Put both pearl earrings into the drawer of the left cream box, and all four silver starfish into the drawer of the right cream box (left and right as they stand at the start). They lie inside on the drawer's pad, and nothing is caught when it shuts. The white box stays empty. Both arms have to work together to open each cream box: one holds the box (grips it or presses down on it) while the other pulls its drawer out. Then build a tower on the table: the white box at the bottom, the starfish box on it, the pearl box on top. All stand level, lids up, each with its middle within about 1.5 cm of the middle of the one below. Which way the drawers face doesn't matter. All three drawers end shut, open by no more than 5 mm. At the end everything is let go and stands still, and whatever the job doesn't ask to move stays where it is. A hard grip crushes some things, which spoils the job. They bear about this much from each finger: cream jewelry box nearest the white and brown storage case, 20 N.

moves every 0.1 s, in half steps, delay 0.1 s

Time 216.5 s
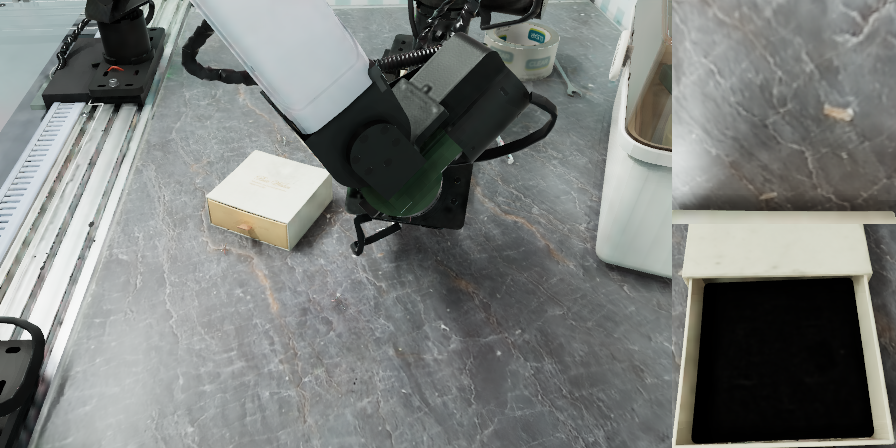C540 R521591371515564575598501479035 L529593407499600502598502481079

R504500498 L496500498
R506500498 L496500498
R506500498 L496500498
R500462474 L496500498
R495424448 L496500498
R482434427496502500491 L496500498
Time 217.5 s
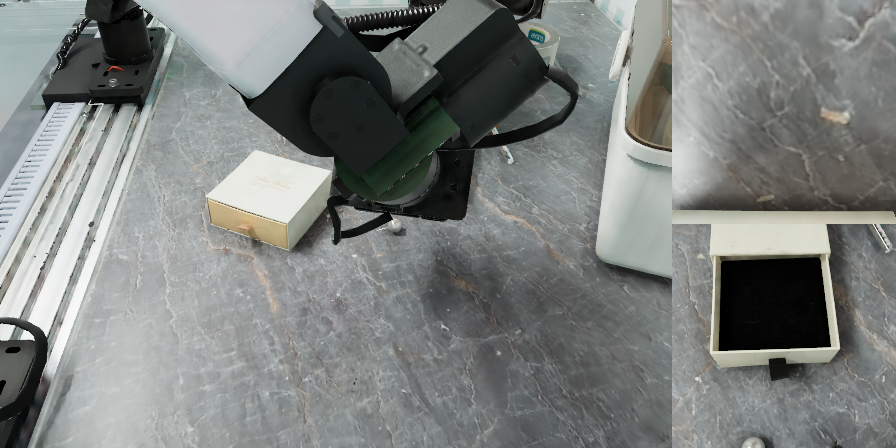C540 R517581356518567572597499477027 L529593406499600502598502481079

R451518423486498507500
R451516423488498505500
R450518427488496505500
R450522431488496507500
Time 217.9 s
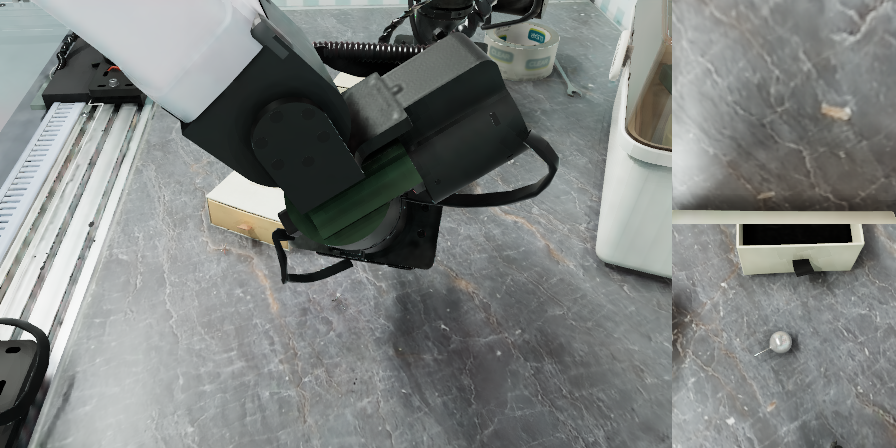C540 R511582343518572567597498476027 L528593406498600501598502480079

R461520452492496508500
R464518460492494508500
R468518464492496508500
R468516464494496508500
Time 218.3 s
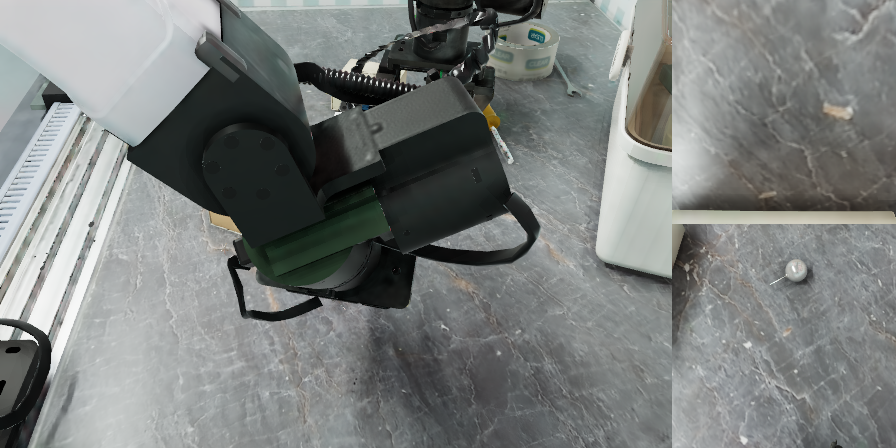C540 R507583336517575564597498477027 L528593406498600501598502480079

R470516468494498508500
R473514474494498508500
R475514478494498508500
R479514479496498508500
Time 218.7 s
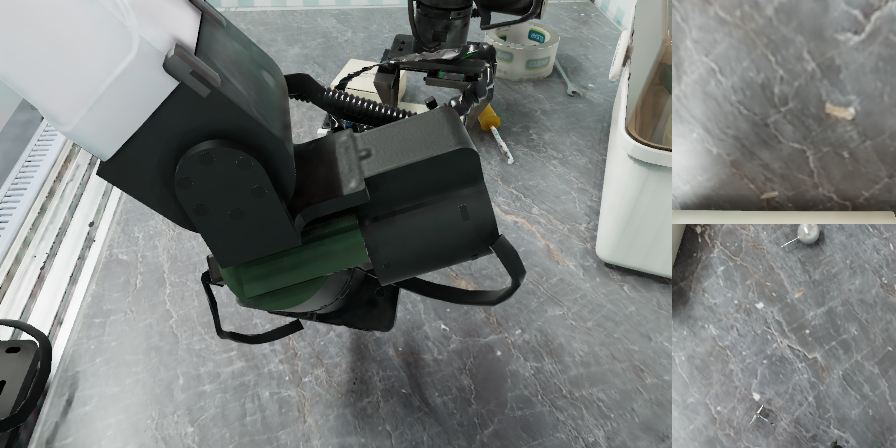C540 R504584332516576563597498478027 L528593406498600501598502480079

R479516479494500508500
R479516479494500508500
R479514483496500508500
R485512485496500508500
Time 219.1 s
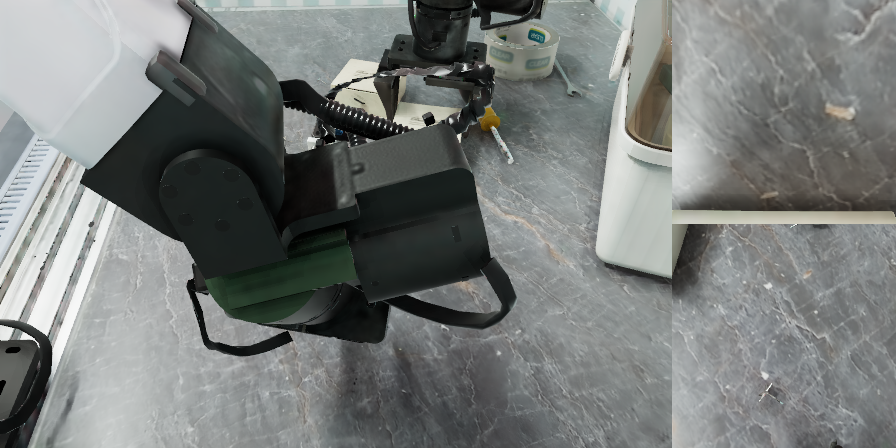C540 R502584330516577562598498478027 L528593406498600501598502480079

R489512489496500508500
R488512491496500506500
R490512493496502506500
R492510494496502506500
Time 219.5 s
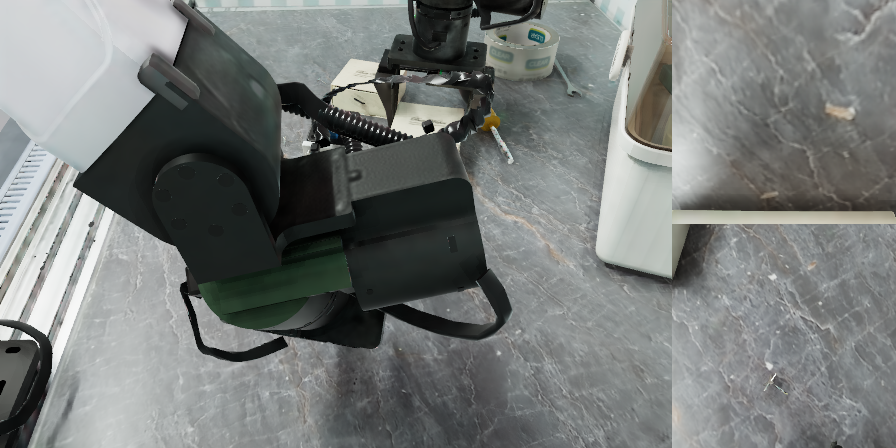C540 R502585329515577562598498479027 L528593406498600501598502480079

R492510494498502506500
R496506496
R496506498
R498504500
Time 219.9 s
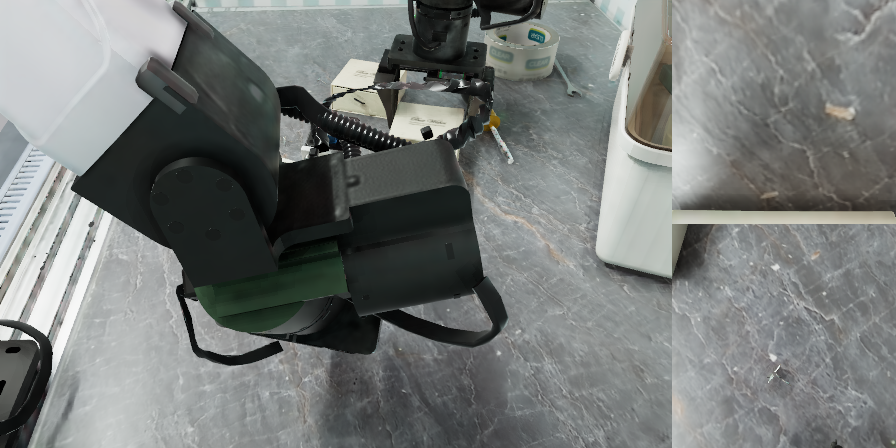C540 R501585328514578561597499478027 L528593406498600501598502480079

R498504500
R498504500
hold
hold
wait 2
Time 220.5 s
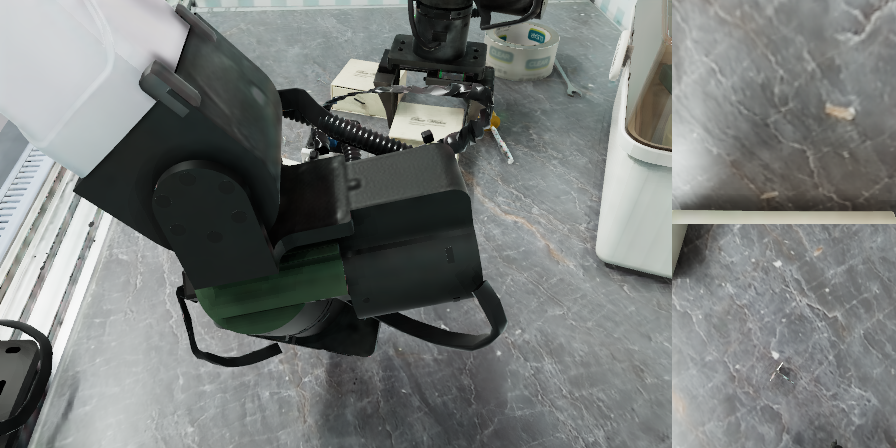C540 R501586328514578561597500478027 L528593406498600501598502480079

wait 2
R502504508500484500500
R503506514500470500500
R507506522500458498500
R512496529502450494500
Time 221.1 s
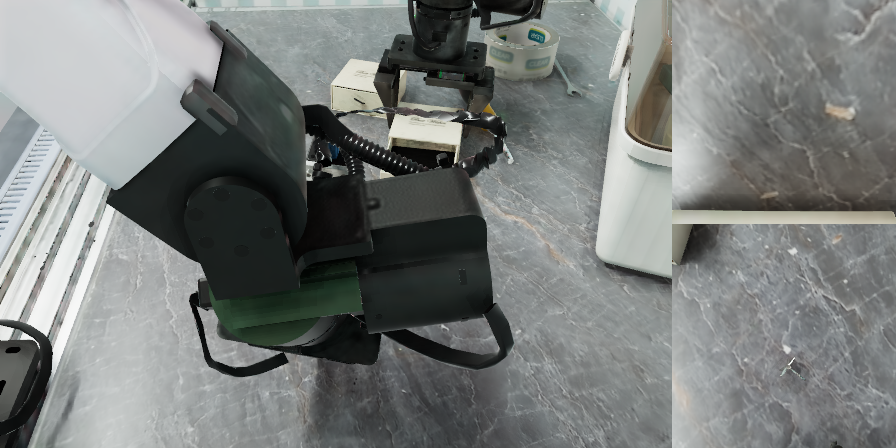C540 R501589328506580560599503486027 L528593406498600501598502480079

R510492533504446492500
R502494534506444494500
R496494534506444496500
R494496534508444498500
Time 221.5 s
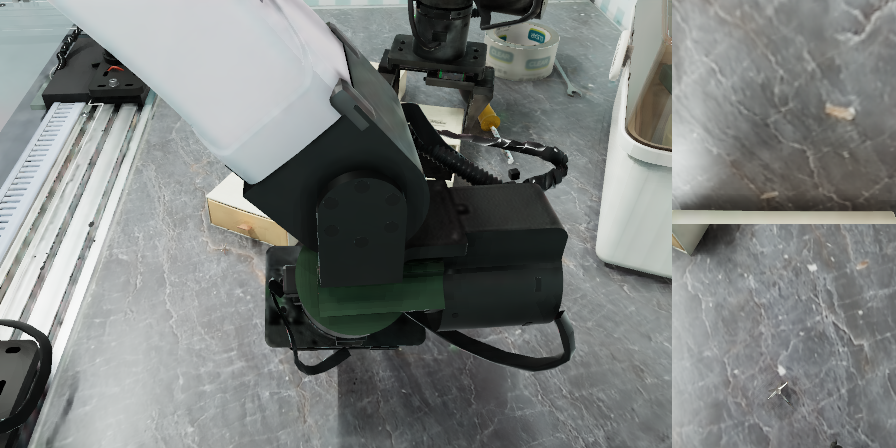C540 R504591332492580559599501511027 L528593406498600501598502480079

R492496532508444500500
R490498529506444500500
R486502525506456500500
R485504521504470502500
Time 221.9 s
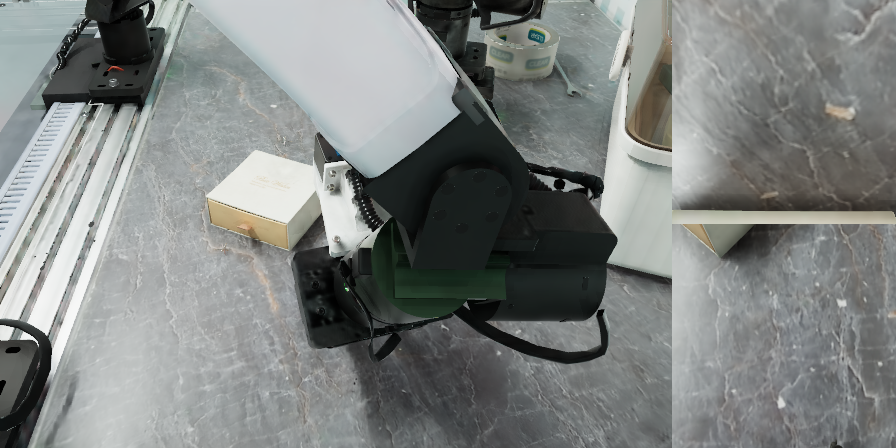C540 R505592336478579557593500536027 L528593406498600501598502480079

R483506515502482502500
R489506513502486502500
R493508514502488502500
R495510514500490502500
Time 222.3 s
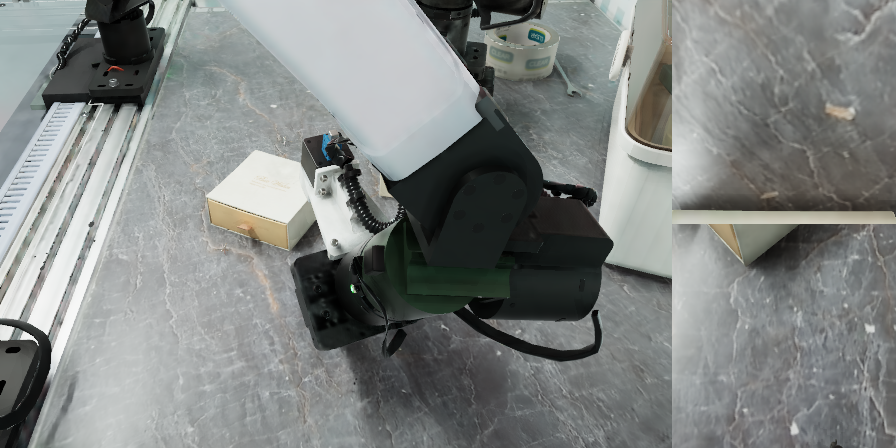C540 R503594337474578556591500542027 L528593406498600501598502480079

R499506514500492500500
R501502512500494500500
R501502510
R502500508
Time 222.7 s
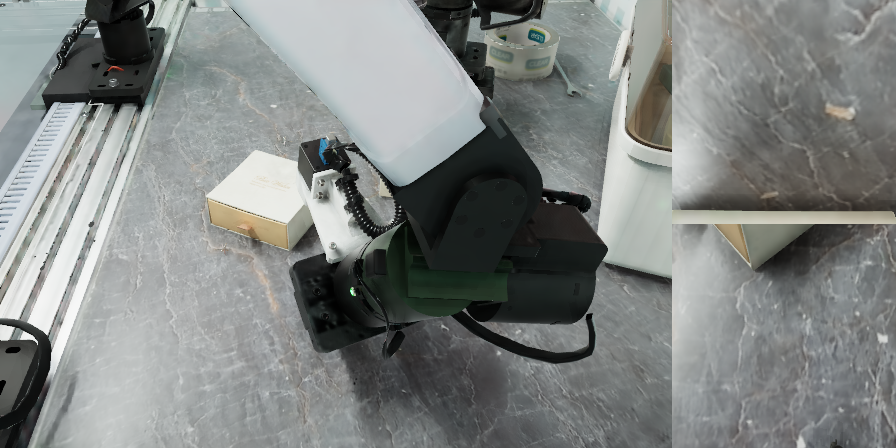C540 R502595338472578556590500544027 L528593406498600501598502480079

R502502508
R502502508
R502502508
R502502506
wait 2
